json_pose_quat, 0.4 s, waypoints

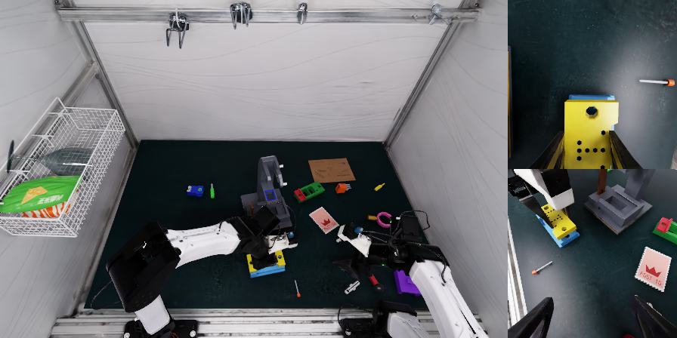R 190 -211 121, 35 68 -64, 89 -47 0, 80. L 204 -8 52, 8 -42 -90, -98 -19 0, 47. Camera -121 56 877, 64 -1 -77, -1 -100 1
{"right": {"position": [0.190, -0.211, 0.121], "rotation": [0.220, -0.776, -0.468, -0.361], "gripper": 0.080}, "left": {"position": [0.204, -0.008, 0.052], "rotation": [0.139, 0.753, -0.620, 0.170], "gripper": 0.047}}

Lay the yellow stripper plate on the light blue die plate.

{"right": {"position": [0.190, -0.211, 0.122]}, "left": {"position": [0.204, -0.009, 0.055], "rotation": [0.108, 0.746, -0.627, 0.196], "gripper": 0.034}}
